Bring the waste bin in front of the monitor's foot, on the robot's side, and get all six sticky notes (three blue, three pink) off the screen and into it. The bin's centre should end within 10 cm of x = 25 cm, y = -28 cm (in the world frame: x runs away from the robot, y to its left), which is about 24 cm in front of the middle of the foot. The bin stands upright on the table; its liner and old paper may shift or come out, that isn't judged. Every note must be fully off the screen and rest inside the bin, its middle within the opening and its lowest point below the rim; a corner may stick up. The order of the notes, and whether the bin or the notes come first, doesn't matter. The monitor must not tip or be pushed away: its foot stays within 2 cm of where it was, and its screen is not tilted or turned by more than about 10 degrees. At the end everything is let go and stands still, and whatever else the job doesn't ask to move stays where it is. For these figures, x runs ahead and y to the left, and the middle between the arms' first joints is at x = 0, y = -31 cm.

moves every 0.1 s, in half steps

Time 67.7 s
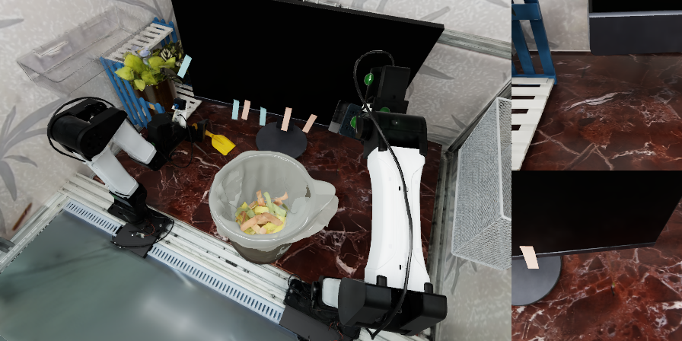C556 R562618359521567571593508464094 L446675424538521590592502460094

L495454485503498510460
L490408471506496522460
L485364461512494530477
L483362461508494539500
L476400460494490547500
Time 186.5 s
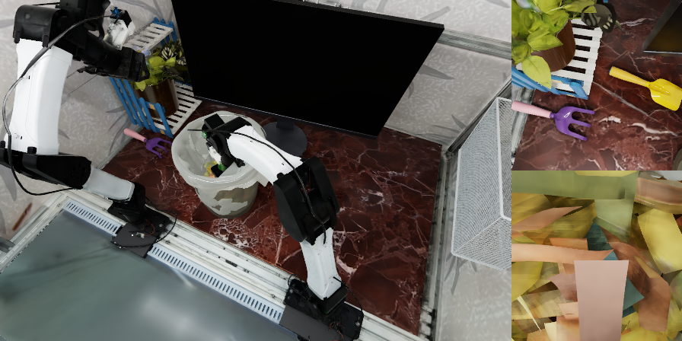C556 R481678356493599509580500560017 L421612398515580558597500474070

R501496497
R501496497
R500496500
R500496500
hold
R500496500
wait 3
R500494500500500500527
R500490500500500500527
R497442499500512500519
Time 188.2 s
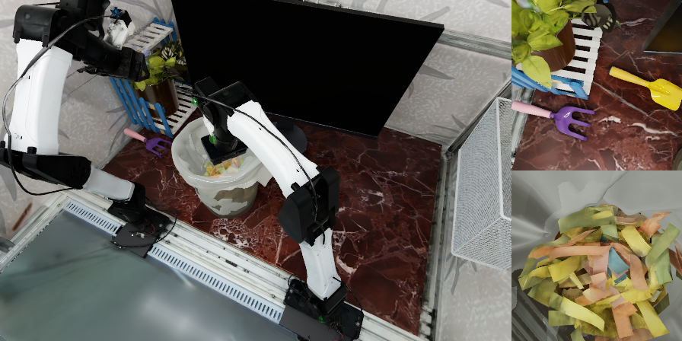C556 R477647357485597521588504547042 L421612398515580558597500474070

R566396503521520503500
R585388505529518508500
R609384504534518510528
R620388504536518509528
R608418503531514505515
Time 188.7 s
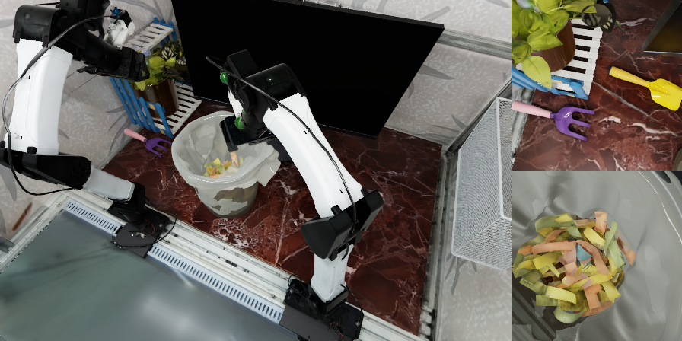C556 R492628355481592536593504537070 L421612398515580558597500474070

R592444506527512500500
R580462512521510498500
R579466515521512498500
R576464514522512500500
R569466509521510501500
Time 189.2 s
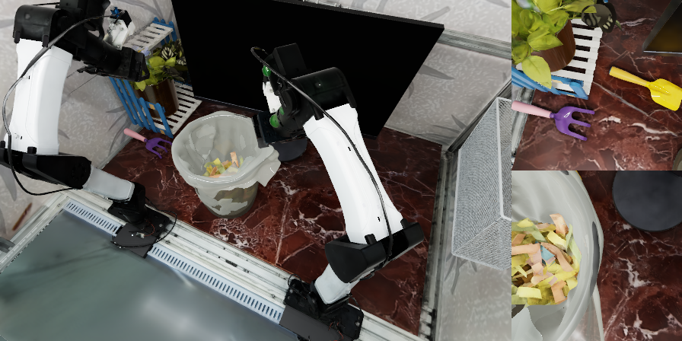C556 R510620353484587547596502528070 L421612398515580558597500474070

R556466510521506501500
R534474515516502501500
R526482516513502500500
R521486516511502499500
R525486515511502499500
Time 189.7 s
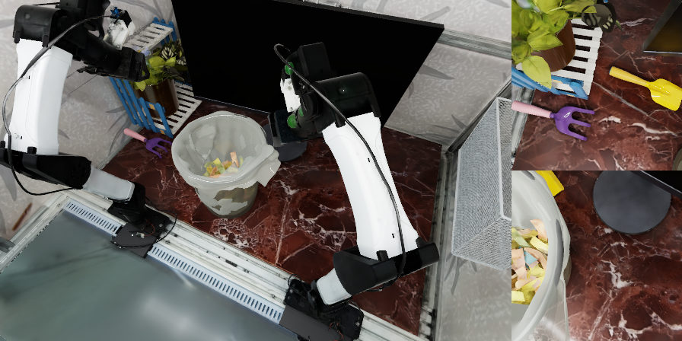C556 R519617352487584552597500524070 L421612398515580558597500474070

R522480514512502501500
R521480512512502501500
R519482511512502501500
R519484511512502501500
R520484513512502501500
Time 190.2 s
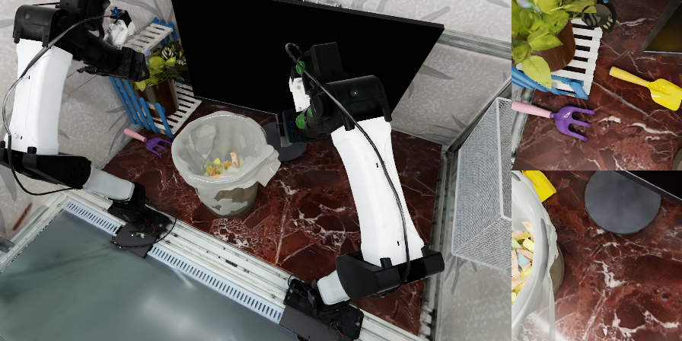C556 R523615351488583554598500522070 L421612398515580558597500474070

R514484515512500501500
R508486516511500499500
R502488517509498500500
R502490517509498500500
R502488517509500500500
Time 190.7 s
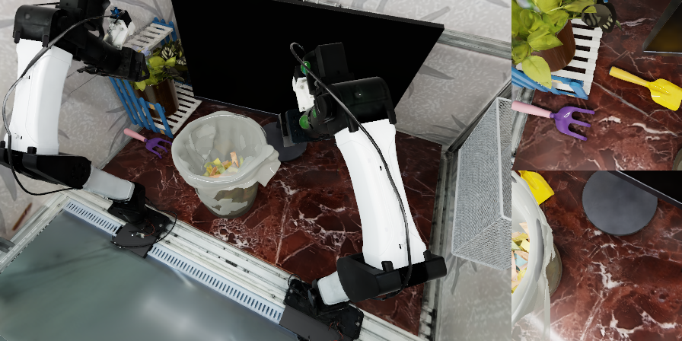C556 R524615351488582555598500522070 L421612398515580558597500474070

R502490517509500500500
R503490514507500501500
R503492510
R503496505
hold
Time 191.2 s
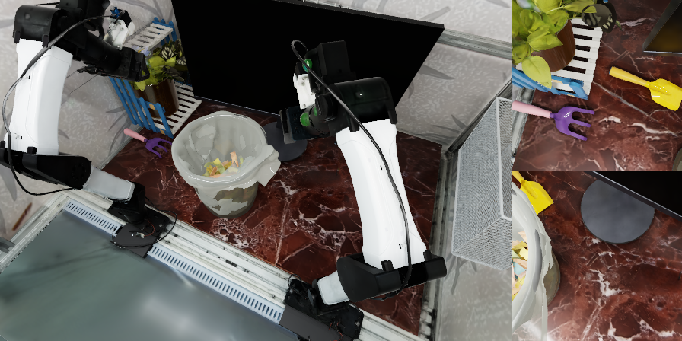C556 R525614353487581558598500522070 L421612398515580558597500474070

hold
hold
hold
hold
hold
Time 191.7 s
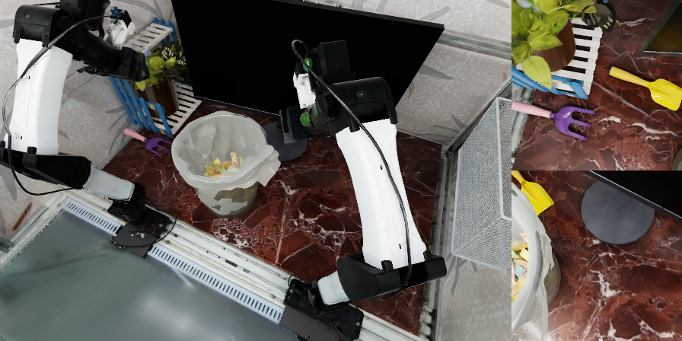C556 R525613353487580558598500522070 L421612398515580558597500474070

hold
hold
hold
hold
hold
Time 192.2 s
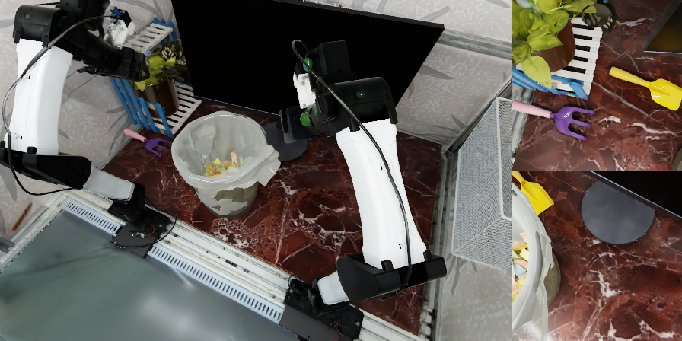C556 R525613353487580558598500522070 L421612398515580558597500474070

hold
hold
hold
hold
hold
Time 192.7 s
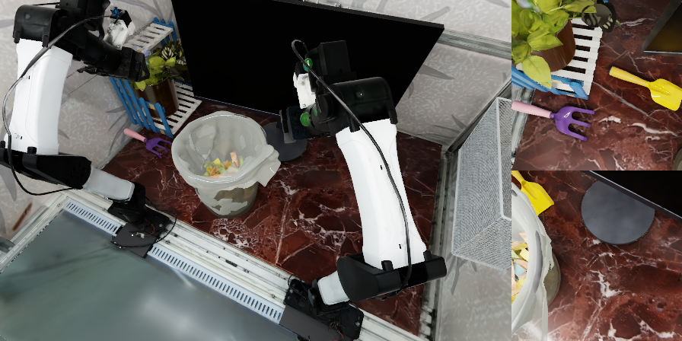C556 R525613353487580558598500522070 L421612398515580558597500474070

done
